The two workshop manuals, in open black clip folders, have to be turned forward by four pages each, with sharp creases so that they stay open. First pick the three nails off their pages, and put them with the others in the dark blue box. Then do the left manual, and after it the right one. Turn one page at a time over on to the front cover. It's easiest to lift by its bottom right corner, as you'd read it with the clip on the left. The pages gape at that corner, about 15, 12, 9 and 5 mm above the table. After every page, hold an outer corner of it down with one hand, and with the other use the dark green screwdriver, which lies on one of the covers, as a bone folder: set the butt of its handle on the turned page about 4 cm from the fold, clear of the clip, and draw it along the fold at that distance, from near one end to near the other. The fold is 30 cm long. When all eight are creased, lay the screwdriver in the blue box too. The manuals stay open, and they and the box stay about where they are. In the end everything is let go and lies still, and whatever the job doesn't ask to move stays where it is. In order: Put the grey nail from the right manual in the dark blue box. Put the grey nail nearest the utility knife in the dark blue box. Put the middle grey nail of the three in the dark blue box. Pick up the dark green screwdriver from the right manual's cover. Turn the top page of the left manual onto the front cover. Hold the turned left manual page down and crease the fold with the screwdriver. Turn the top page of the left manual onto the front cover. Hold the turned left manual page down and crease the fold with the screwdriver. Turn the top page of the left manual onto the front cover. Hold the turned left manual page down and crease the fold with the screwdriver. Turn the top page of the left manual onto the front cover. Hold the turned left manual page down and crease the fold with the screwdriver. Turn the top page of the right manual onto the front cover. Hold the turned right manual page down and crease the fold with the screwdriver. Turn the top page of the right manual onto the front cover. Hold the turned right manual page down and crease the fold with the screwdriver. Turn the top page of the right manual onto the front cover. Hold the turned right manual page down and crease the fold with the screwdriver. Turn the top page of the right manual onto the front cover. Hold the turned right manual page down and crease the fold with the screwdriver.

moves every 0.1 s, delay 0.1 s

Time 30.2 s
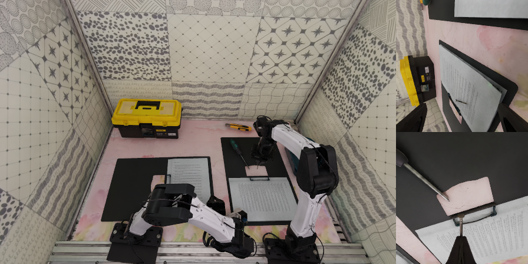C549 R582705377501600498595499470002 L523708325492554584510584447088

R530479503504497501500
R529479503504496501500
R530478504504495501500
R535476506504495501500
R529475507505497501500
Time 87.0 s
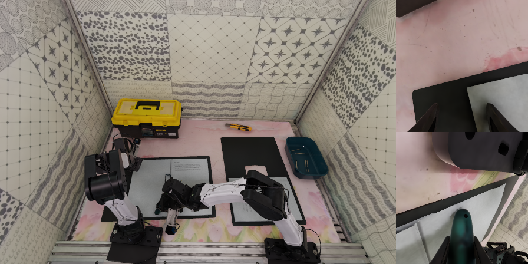C549 R466720328435575512425436485026 L424722388488583555594527480059

R507507497498500496490 L503511499
R507508498498500496490 L503512499
R507507498498500497490 L503512499
R506507498499500497490 L503512499
R507492500499501497490 L503512499
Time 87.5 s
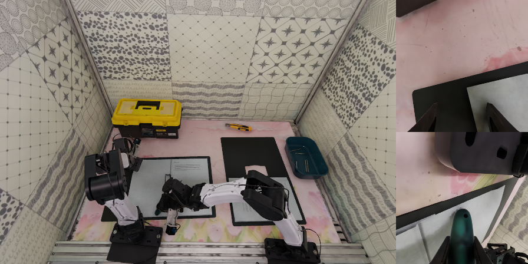C549 R466720327435575511424436485026 L424722388488583555594527480059

R508477503500501497490 L503512499
R508465506501502498490 L503512499
R505451514503504501490 L503512499
R498437524507506506490 L503512499
R489429531509507511490 L503511499
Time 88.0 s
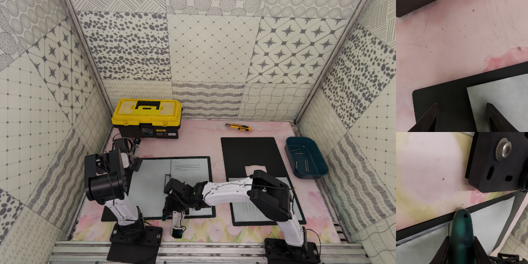C549 R476717321448585502415448488027 L424722388488583555594527480059

R481433534511507515490 L503512499
R488442544512510515490 L503512499
R498452553512514514490 L503512499
R507456563513517513490 L503511499
R503459559513516513490 L503512499
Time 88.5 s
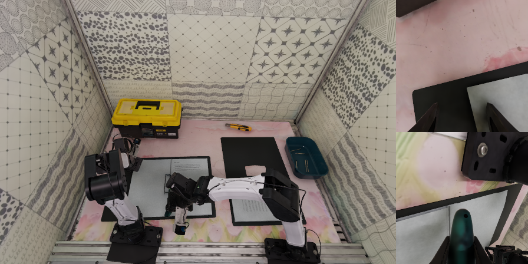C549 R480710325448585505415448491027 L424722388488583555594527480059

R504460560514516513490 L503499499
R506461560514517513490 L503486499499501500500
R512461565515519513490 L503473499
R503460560515517514490 L502474501
R494458553515514514490 L500474509504501501500
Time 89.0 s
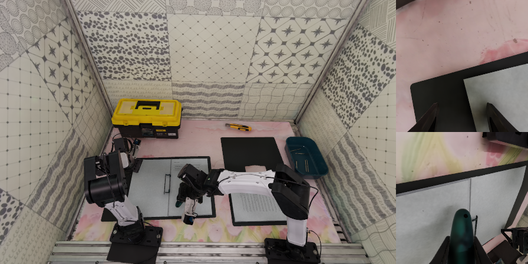C549 R491710336451586512413451501027 L424720384489585551595525479059

R495459554516514514490 L503472509506502501500
R504459561516516514490 L507466508506503502500
R512459568517518513490 L509456508508504503500
R506458563517517513490 L506462512508503503500
R497458554517514513490 L505472512507503502500
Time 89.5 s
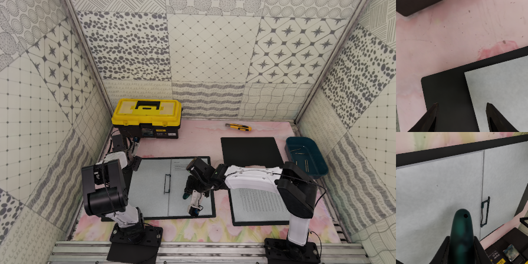C549 R499709345453586519413451509027 L426711383488584553594527478059

R499460554517514513490 L515481504505506503500
R508460561517516512490 L527482498506509505500
R516460569518518512490 L536480493507512507500
R509458564518516512490 L526485495506509506500
R501459554518513512490 L514490500504505504500
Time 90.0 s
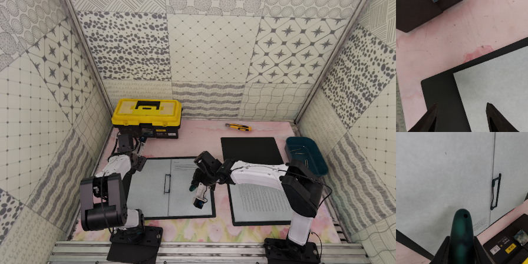C549 R506709353456586525414451517027 L435707379490582556590532469059

R503460555518513511490 L517491498504506505507
R511460562518516511490 L527490493505509506507
R519459570519518510490 L537488488506512507500
R513459564519516510490 L526487494506508505500
R505459554519513510490 L514490499505504504500
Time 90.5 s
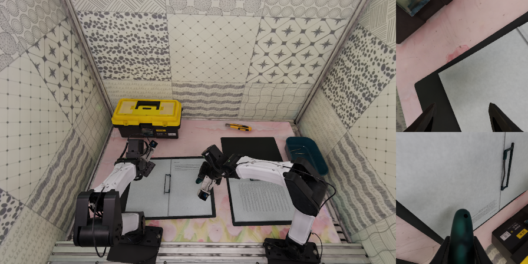C549 R514708362460586531416452525027 L445705374491581558582539458065

R508459555519513509490 L516491497505504504500
R515459562520515509490 L527490492505506505500
R513459560520515509490 L525489494506506503500
R518459564520516508490 L525488493506505503500
R511459556520513508490 L515491496505502503500
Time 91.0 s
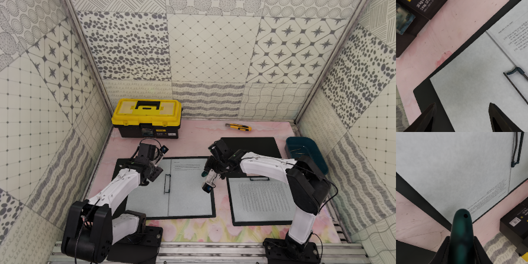C549 R520708368462586535418452531027 L452704369492580560575544452065

R516459561520515508490 L525491492505505504507
R523458568521517507490 L529490489506506505507
R517458563521515507490 L523491492505503503500
R519457566522515507490 L522491490506503503500
R510457557521512507490 L511492496505499501500
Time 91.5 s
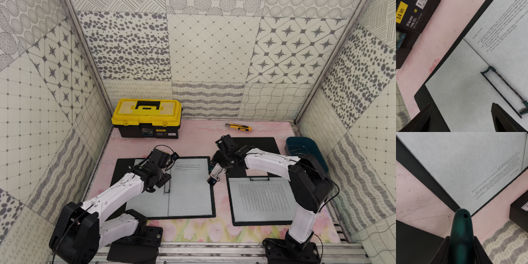C549 R528708376467586539421452539027 L463703363493578562565551443072

R507457555521511507490 L511491498505500500500
R513457562522513506490 L516491495506500502500
R510457559522512506490 L515491497506500501500
R518456567522515505490 L524491491507503502500
R513458561521513505490 L515491497506499501500
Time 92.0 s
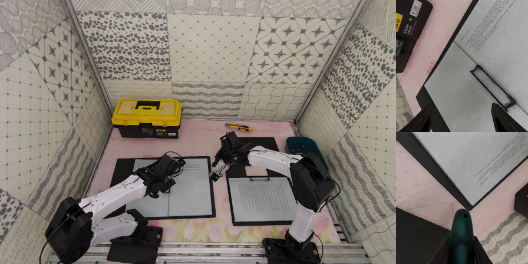C549 R533707381469585542424451543027 L468703359492577564559555441072

R519460566521515504490 L522491492507501503500
R517464560520513504490 L518491496506499501500
R513466555519512504490 L526488491508502502507
R508465549519510504490 L532485488509503502507
R503464546519508504490 L539484484510504503500
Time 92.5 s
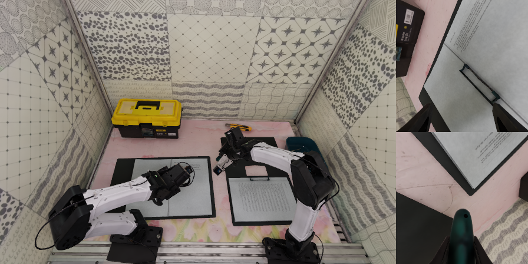C549 R537706387472584546427451547027 L476704352491574566547562437078

R503463545520508504490 L528485491509501501500
R503464545519508504490 L526486490509499501500
R503464545519508504490 L528486487509500502500
R502466541518507504490 L538487481509504504500
R501474532515506503490 L529488487508502501500
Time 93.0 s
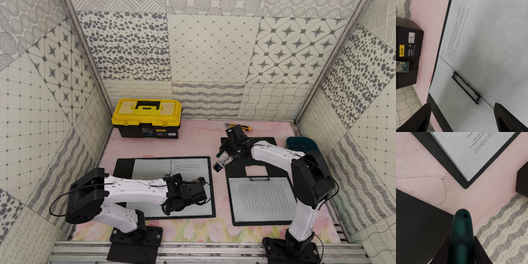C549 R538701393473581553429446546027 L489703344492570571533569436078

R498483521511503502490 L526489488508501501507
R496488514508502502490 L529491485508502502507
R496491510506500503490 L538493479508505504500
R496494506504500502490 L529493485507504501500
R497496503 L527495486507502501500
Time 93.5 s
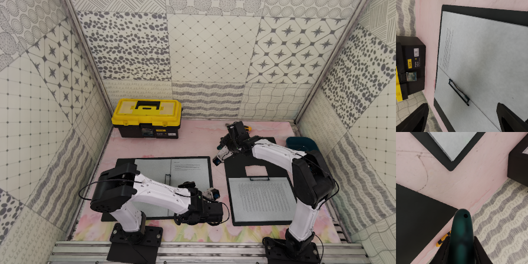C549 R538697398474575561431441543027 L500703336492566575522575437085

L529496485508501501500
L539500479508503503500
L530499484507502501500
L526499486507502501500
L524498487507502501500
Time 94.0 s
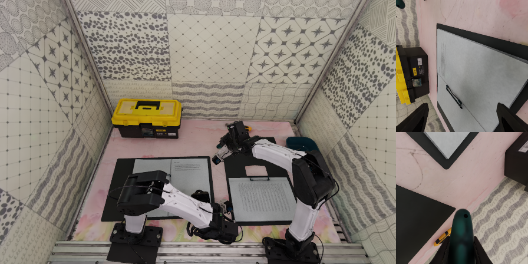C549 R538697398473574562432440542027 L510705329491561578516579440085

L528500486507503502500
L526500485507503502500
L520499489506502502500
L513497494505501501500
L510499498505501500500
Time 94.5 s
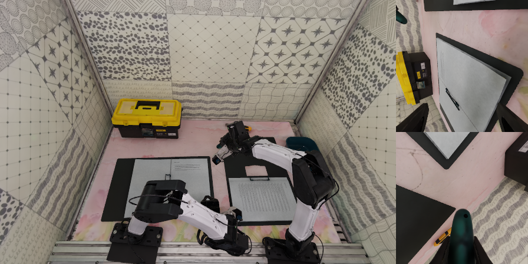C549 R538697398473574562432440542027 L518707324491558581511581443085

L509501501504501500500
L511503502504502500500
L512504502504502499500
L514504502503502498500
L516504503503502498500
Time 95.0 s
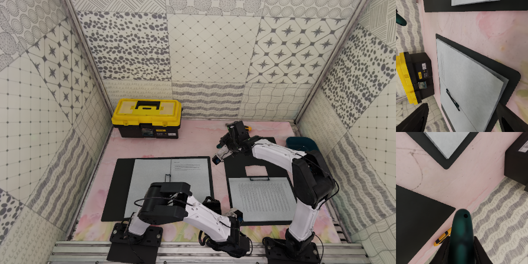C549 R538696398473574562432440542027 L519709325490557582510582444085

L516504503503502498500
L514502503503501498500
L511500502503501498500
L510499502503501498500
L509498502503501498500
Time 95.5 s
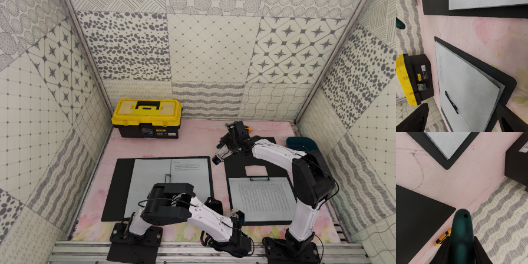C549 R538697398474575561432441543027 L521710325490556582509583444085

L509498502503501498500
L509499502503501498500
L507499501
L504499501
hold
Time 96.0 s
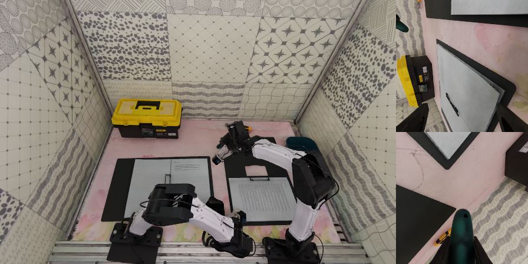C549 R538697398474575561432441543026 L523710325492555583510584446085

hold
hold
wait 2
L500507500
L500513501
L500516502
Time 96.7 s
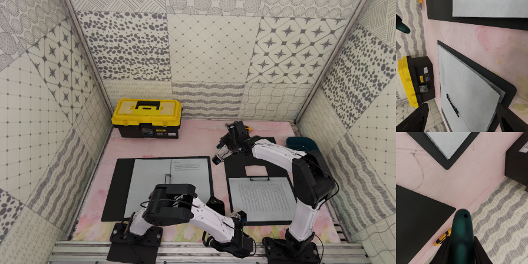C549 R538697398474575561432441543026 L523710326493554584511584447085

L498513502
L496511503
L495511502
L495512503
L495512503500501503500
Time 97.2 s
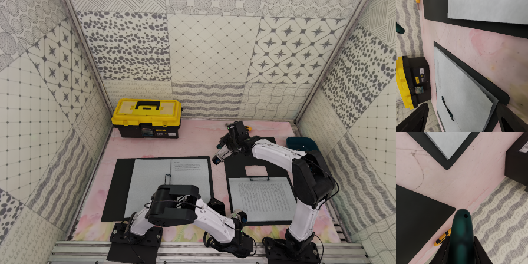C549 R538697398474575561432441543026 L524715326493555583513583446085

L495510504500501503500
L495508506
L494506505500501503500
L494505503500501503500
L495503501500501503500
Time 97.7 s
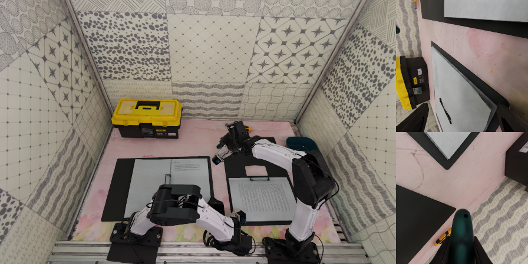C549 R538697398474575561432441543026 L524716328493555583513583446085

L495503500500501503500
L495502501500501503500
L495502501500501503500
L495502501
L497501500
hold
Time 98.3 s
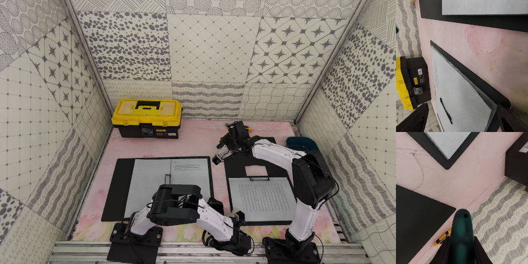C549 R538697398474575561432441543026 L523717328492555583510584446085

hold
hold
L500500500500500500472
L500500500500500500472
L500500500500500500484
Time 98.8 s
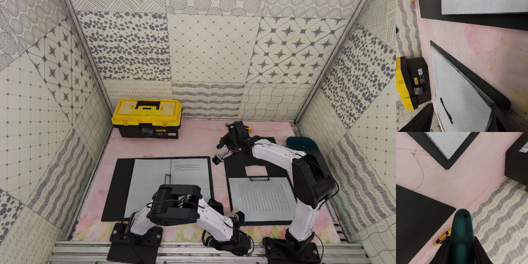C549 R538697398474575561432441543026 L523717328492555583510584446057

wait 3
L498493501
L496487502
L496487502
L497487502
L498488502
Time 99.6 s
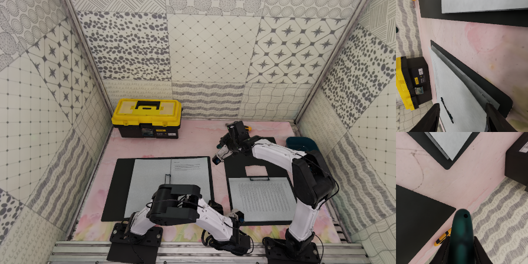C549 R538697398474575561432441543026 L522717328492554583510584446057

L499490502
L499490501
L499490501
L499491501
L499494501
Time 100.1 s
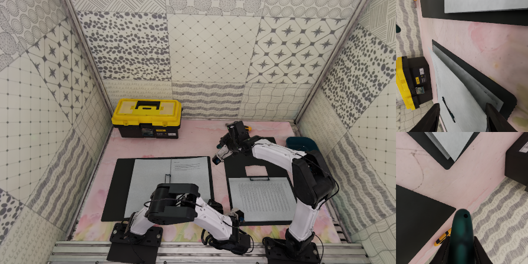C549 R538697398474575561432441543026 L522714328492555583510584446057

hold
hold
hold
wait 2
L495497504
L491494509
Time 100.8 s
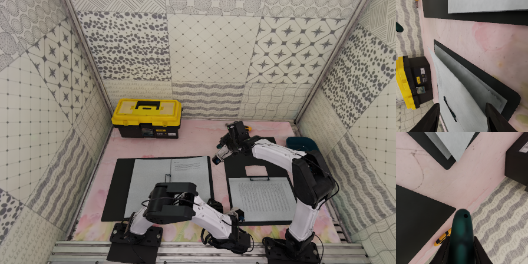C549 R538697398474575561432441543026 L521713329491554584509584446057

L487486511
L488479511
L486472508499499497500
L481467506498498499500
L483474503
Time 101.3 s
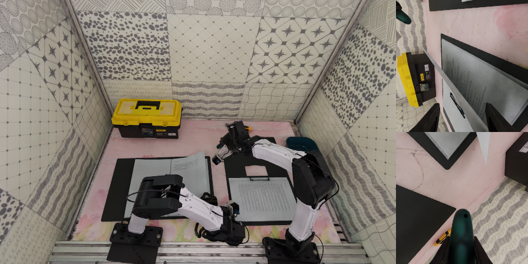C549 R538697398474575561432441543026 L515705333492555583513583446057

L477475502496498502500
L472477501494497503500
L470476500493496503500
L466477499490496502500
L462481499489496502500
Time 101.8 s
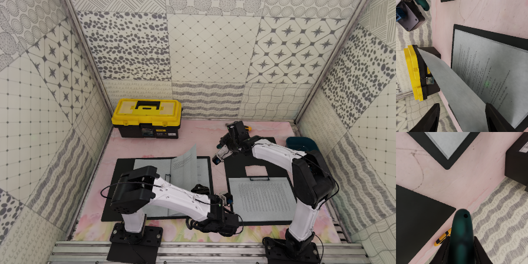C549 R538697398474575561432441543026 L506692335490558581515581444057

L459483499487496501500
L470491497489497501500
L470494498489497501500
L468497500489497500500
L461495502487496499500
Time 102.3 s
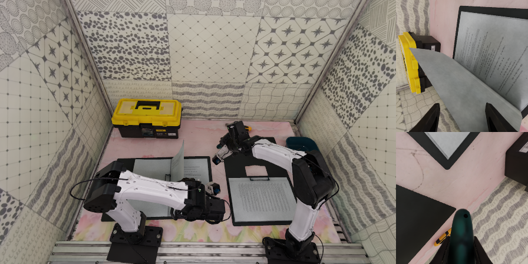C549 R538697398474575561432441543026 L492685337487565575520575438057

L473496500490497498500
L474500502490497497500
L473506506490496496500
L466506511489494493500
L481503507491497492500
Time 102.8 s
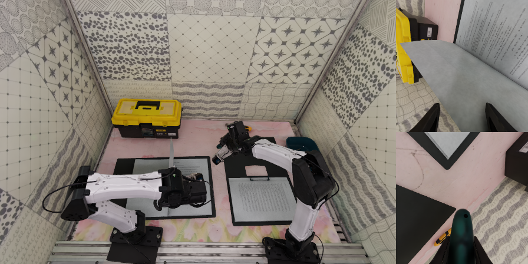C549 R538697398474575561432441543026 L475682342483572567531569434057

L486505508492498491500
L487509512492498491500
L481510517493495489500
L481508520495495486500
L486509524497496485500
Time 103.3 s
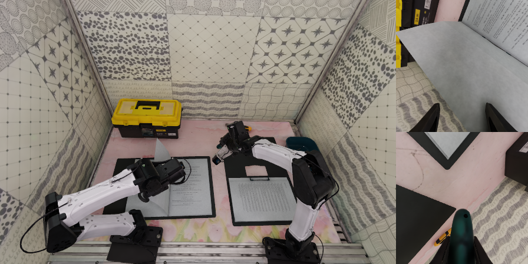C549 R538697398474575561432441543026 L459683346479578559547561437057

L491509526499497485500
L494509530500498484500
L494507534502499483500
L494505536504499483500
L496508540506499483500
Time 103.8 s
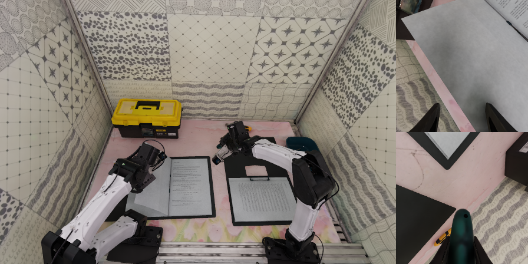C549 R538697398474575561432441543026 L444689353478583551568551447057

L497510544508498483500
L497511544509498484500
L496512547510496484500
L494511549512495484500
L494509549513494485500
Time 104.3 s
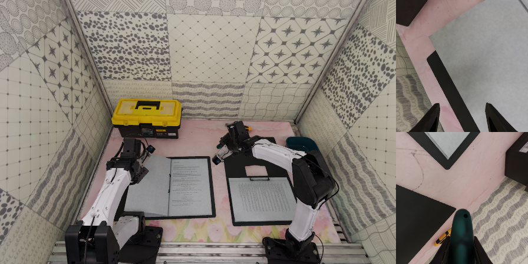C549 R538697398474575561432441543026 L436697361481586547580541457057

R485503498500499500490 L493509549514493486500
R470505496500497500490 L492508549514493486500
R458507495500497500490 L489509550514491486500
R467507495 L495504541513494488500
R470508495500500500490 L497502543513495490500
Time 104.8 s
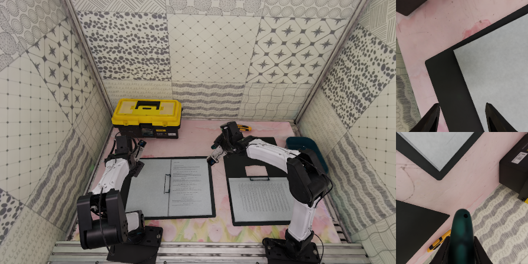C549 R527698397470574560429441538026 L429706371483587546590533470057

R470507497500500500490 L496503545513496491500
R463507498 L492508549512495490500
R471507497500500499490 L494501544512496492500
R470509494 L496495549514499494500
R471510494499500498490 L497493555515501496500
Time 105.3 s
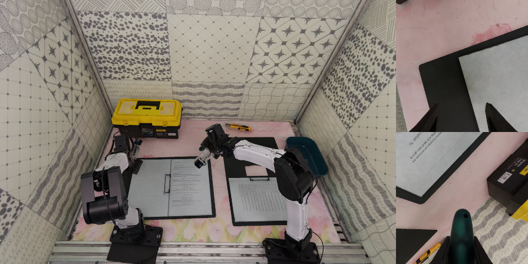C549 R514699395468573560428440535026 L426713378485588546593528477057

R463510495 L495499559513501496500
R473510494 L497498549512501496500
R472511493498500499490 L500496538512502496500
R472511494498500498490 L502496529512502497500
R464511496499500498490 L503500526511502497500
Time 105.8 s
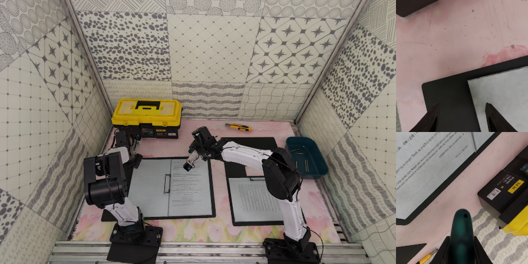C549 R500701395466573559427440532026 L424716387485586548593529479057

R474511494 L504501523509502496500
R473513491498500498490 L506504519508502496500
R472514492498500497490 L506505517508502496500
R464513495499500498490 L506507516508502496500
R474513494 L506505516507502496500
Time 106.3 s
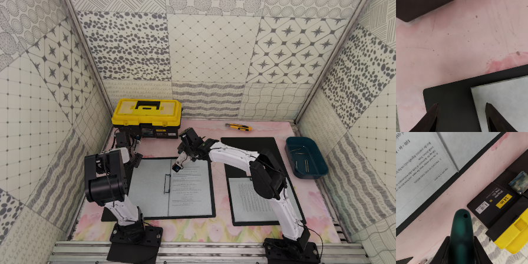C549 R485702394464572559426440529026 L423718388484585550593529479057

R474515491498499497490 L506504516507502496500
R473516492498500496490 L506503516508502496500
R467515495499500497490 L506504515507502496500
R470524493498500497490 L506505513507502496500
R479532491497500496490 L506504514507502496500
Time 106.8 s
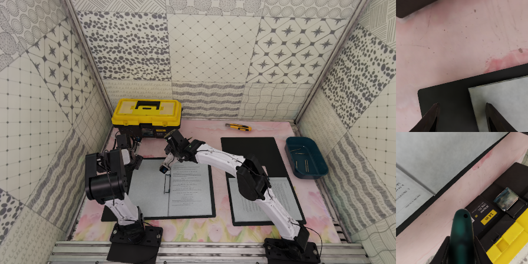C549 R470704392461571559425439525026 L424721388484585550593530479057

R488534494497501495490 L506504514507502496500
R494529497498502496490 L506503515507502496500
R498524498498503497490 L506504514507502496500
R500519497499503498490 L506506514507503496500
R499516497 L506507513506502496500
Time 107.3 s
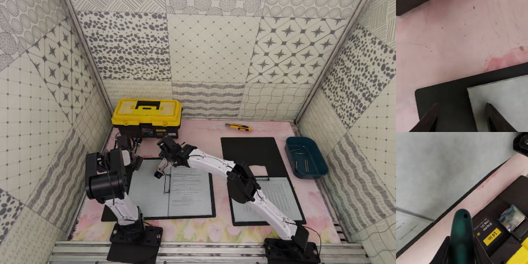C549 R467713391463574557423442526026 L424722388484585551593529480057

R499515497 L506507513506502496500
R499518496 L506508512505502496500
R500520496 L506510510504502496500
R501523496 L507511509503502496500
R502523495 L507511508503502496500
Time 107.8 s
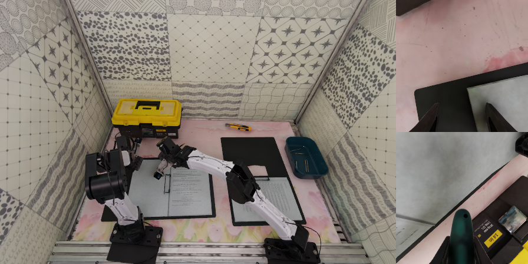C549 R466715391464573557423442526026 L424722388485584551594529480057

R502519496 L507511508503502496500
R501515496 L507511508503502496500
R501512497 L507511508503502496500
R501511497 L507511508503502496500
R501511497 L507511508503502496500
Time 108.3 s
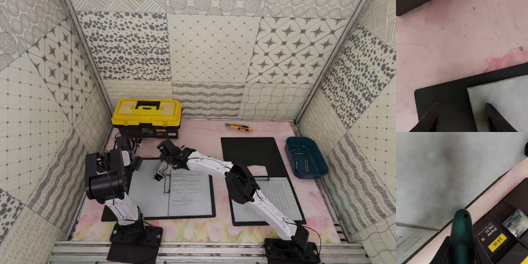C549 R466717391464573557423442526026 L424722388485584551594529480057

R502512497 L507511508502502496500
R502511497 L507511508502502496500
R501509498 L507511508502502496500
R501507498 L507511508502502496500
R501507499 L507511508502502496500
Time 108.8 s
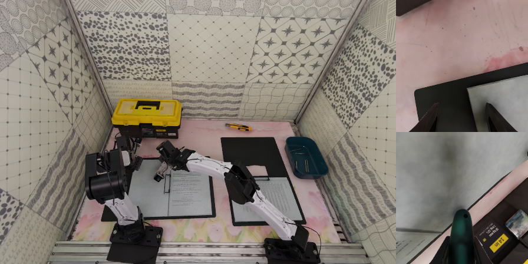C549 R466718390465573558423442527026 L424722388485584552594529480057

R501507499 L507511508502502496500
R502508488497496499490 L507511505502502496500
R502509478496493499490 L508511502502502496500
R503510468495489499490 L508511502502502496500
R502510459493486498490 L507512502502502496500
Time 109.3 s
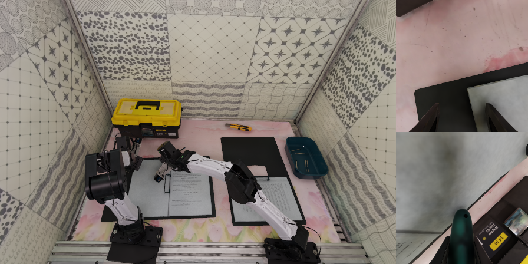C549 R467718390462570560426438525026 L424722388485584552594529480057

R502510449491483496490 L507512503501502496500
R501511442490481494490 L508512502501502496500
R500511438489479494490 L508512503501502496500
R500511436489478494490 L508512503501502496500
R500511435489477494490 L508512503500502496500
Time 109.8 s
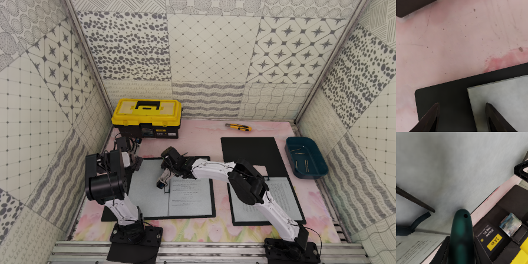C549 R468719380454570555425436518026 L424722388485583553594529481057

R501511435488477494490 L508512503500502496500
R501511434488477494490 L508512503500502496500
R502511434488477495490 L508512503500502496500
R503511433488477495490 L508512503500503496500
R504511432489476494490 L508512503500503496500
